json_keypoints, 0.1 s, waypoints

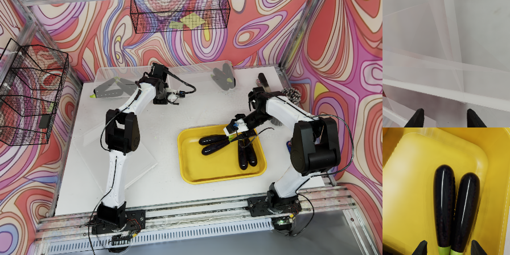R 275 -172 100, -7 65 -75, 93 33 19, 43. L 559 111 45, 46 -5 -89, -88 12 -46, 39. Camera -114 14 865, 50 -3 -86, -10 -99 -3
{"right": {"points": [283.5, -250.6, 190.3, 245.3, -182.7, 93.8, 303.8, -162.1, 105.8]}, "left": {"points": [503.8, 116.2, 151.6, 533.1, 114.3, 31.6, 584.8, 107.0, 58.8]}}

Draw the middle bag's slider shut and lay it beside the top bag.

{"right": {"points": [284.4, -251.4, 190.0, 245.9, -183.6, 93.5, 304.8, -162.6, 105.7]}, "left": {"points": [503.3, 115.5, 151.2, 532.5, 113.2, 31.1, 585.1, 105.6, 59.0]}}
